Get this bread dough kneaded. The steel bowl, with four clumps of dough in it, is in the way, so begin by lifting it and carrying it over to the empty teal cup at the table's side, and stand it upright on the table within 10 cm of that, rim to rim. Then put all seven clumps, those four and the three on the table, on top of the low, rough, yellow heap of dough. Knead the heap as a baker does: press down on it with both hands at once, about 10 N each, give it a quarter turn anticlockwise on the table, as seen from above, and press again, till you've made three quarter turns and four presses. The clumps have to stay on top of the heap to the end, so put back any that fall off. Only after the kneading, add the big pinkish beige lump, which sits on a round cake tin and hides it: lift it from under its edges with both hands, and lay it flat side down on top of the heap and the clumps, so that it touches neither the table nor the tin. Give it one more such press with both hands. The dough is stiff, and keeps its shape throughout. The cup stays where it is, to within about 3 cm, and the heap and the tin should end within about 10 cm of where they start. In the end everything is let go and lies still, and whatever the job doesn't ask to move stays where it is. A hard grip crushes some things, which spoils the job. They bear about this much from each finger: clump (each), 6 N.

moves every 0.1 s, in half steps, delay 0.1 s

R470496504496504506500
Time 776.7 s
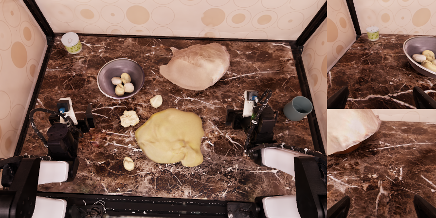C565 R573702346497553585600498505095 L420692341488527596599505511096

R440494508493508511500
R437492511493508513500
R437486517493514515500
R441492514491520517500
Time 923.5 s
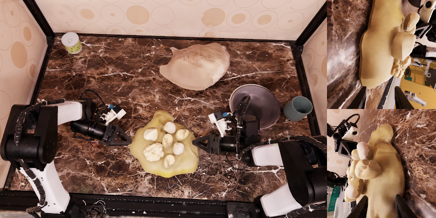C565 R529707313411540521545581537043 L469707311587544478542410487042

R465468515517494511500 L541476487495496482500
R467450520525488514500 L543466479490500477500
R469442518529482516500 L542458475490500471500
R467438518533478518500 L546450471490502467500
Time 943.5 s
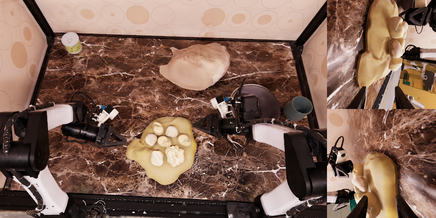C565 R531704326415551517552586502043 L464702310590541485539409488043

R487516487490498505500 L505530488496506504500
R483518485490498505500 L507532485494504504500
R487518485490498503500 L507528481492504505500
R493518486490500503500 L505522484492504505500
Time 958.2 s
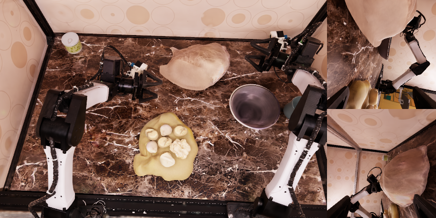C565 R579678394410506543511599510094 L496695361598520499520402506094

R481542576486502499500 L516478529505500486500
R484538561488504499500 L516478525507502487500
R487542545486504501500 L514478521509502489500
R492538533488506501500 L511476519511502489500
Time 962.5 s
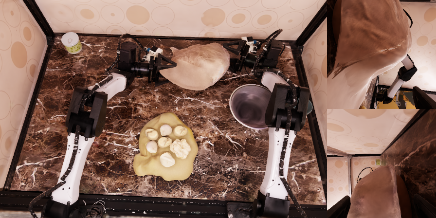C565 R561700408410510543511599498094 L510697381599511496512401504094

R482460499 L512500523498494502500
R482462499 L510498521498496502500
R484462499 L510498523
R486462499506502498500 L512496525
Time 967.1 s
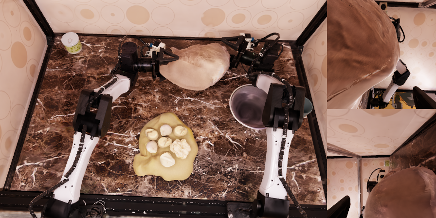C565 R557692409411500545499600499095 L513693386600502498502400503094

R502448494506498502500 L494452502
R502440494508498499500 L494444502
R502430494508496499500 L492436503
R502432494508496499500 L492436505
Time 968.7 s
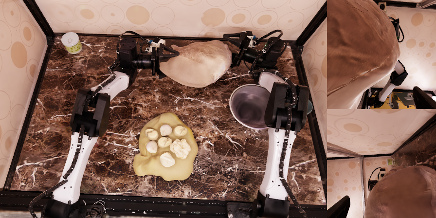C565 R557686408410500544498600495095 L513687385600502498502400505095

R500494504508500499500
R500502504506502500500
R500502504 L500502502
R500506504 L500504502
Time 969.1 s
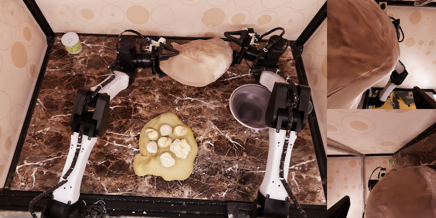C565 R557683408410499543499600500095 L513685385600501497501400502095

R500508504 L500504502
R500508504 L500506502
R500510504 L500506502
R500510504 L500506502
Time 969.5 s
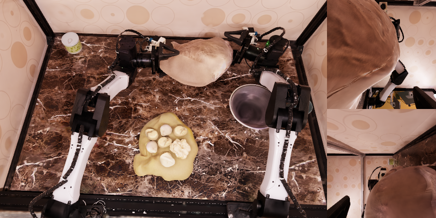C565 R557683408410498543499600501095 L513685385600501497501400501095

R495506492498502498500 L495500492
R491500483 L491496481498500502500
R481494459496502494500 L483488459
R474476442497502492500 L476474440496500506500
R469456428503502490500 L469462428
R464446422511502487500 L466456422506500506500
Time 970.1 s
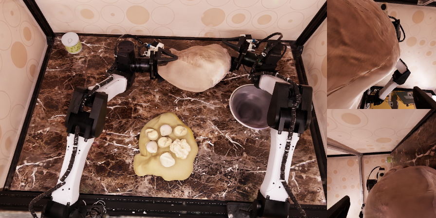C565 R555686401410502543500600495095 L511686379600503497504400507095

R471458438511502487500 L471468438506500504500
R469480436507502487500 L469488434
R465504430501502488500 L467504428498500506500
R469518436497502490500 L469514434494500506500
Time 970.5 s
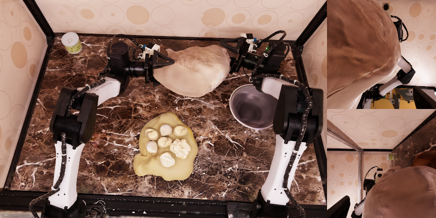C565 R550677391410504544505600501095 L507679369600505498505400502095

R467516430499500488500 L467510432496500506500
R467510426501500488500 L467506426498502506500
R471508432501500488500 L469508432496502506500
R469506428503498488500 L469508428496502506500
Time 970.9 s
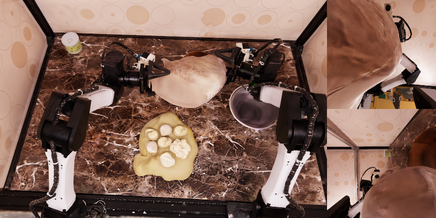C565 R545679381411509545509600498095 L503679359600508498508400504095

R464512422503498488500 L466512422496502506500
R469518428501498488500 L469520426492502507500
R466520424499498488500 L468522422490504507500
R464520420501498488500 L468522418492504507500
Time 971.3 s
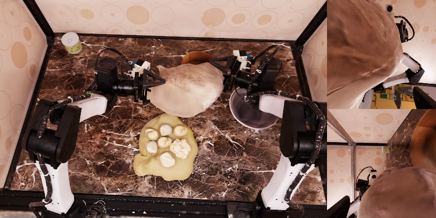C565 R541678372412513546514599499095 L499677350600510499510400502095

R469522426499496490500 L470524424490504507500
R468520420499496490500 L468524418490504507500
R466520418499496490500 L466524414490504507500
R470522422499496492500 L470528420488504505500
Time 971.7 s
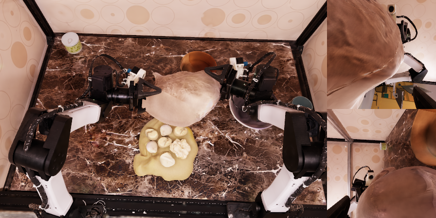C565 R536678362413516546518598500095 L495677340599512499512401501095

R468520420500496494500 L468528416488504505500
R468520416500496496500 L466528412490504503500
R470522424500496496500 L470530418488504503500
R468516422 L468528414488504501500
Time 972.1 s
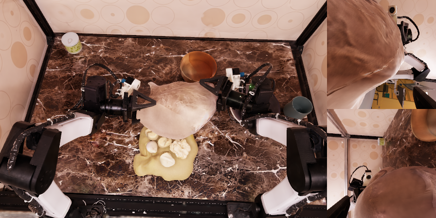C565 R532679350413519546521598498095 L491677329599514500514401502095

R468512420 L467526410490504501500
R473514426 L472528416488506501500
R473516426 L472526414490506501500
R473516426 L472528414490508499500
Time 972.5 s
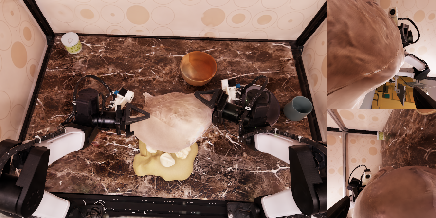C565 R528679340413520546522598499095 L487677319599514501514401501095

R470522418 L469534404486508499500
R470522418 L469536404484508499500
R475520430 L476534412484510499500
R477520437 L478532419486510499500
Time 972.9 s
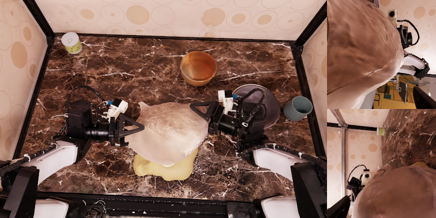C565 R524680330414520546522598499095 L482678310599515503515401500095

R485518457 L485530437484510497500
R490516471 L490530451484510497500
R495516480 L495528460484510497500
R497514482 L497526464484510497500
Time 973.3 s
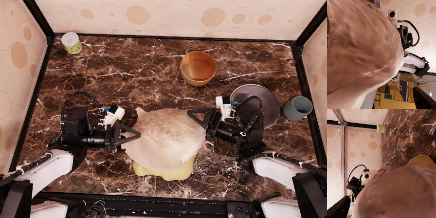C565 R522680325414520546522598499095 L481678305599515503515401499095

R497524484 L497536464484510497500
R495532484 L498544466484510497500
R495540490 L498550472484510497500
R498548494 L498550478486510497500
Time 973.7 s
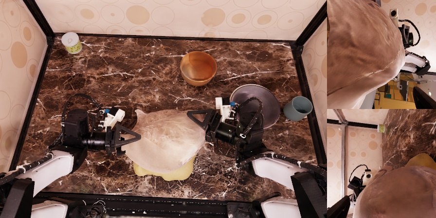C565 R522681325413519546521598500095 L480680304599515502515401501095

R498548494 L499548480488508497500
R497544492 L499544480490508497500
R497542492 L499542480492508497500
R499542492 L499542480492508497500
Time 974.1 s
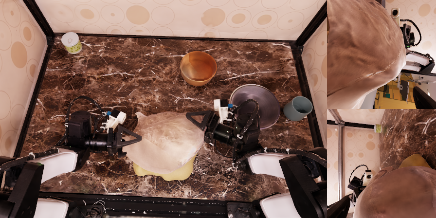C565 R521687326414520546522598499095 L480686305599515502515401503095

R499542490500494500500 L498544478492508497500
R499542488500494500500 L498544478492508497500
R499550486496494500500 L498548478490506499500
R499560484492494499500 L499552480490506501500
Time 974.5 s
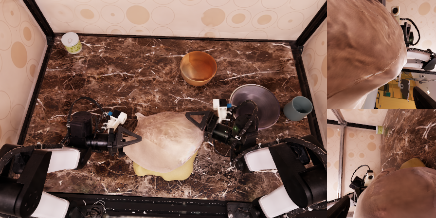C565 R521688327413516547520598504095 L480689306599513500513401501095

R503562482486494495500 L496550478486504501500
R505560482481496493500 L496546478482502503500
R505560482479496493500 L497540480482502503500
R503558482477496492500 L497534480478502506500
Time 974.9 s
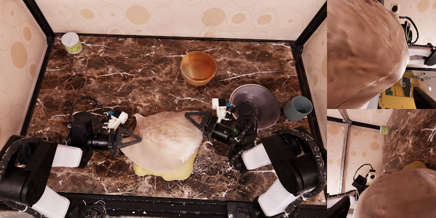C565 R520688328413512547518598510095 L480691306599512499512401497095

R503552484477496492500 L497530482478502506500
R503548484475496492500 L499526482478500506500
R505544486475496492500 L499520482480500503500
R505540486477496492500 L497518484480500503500
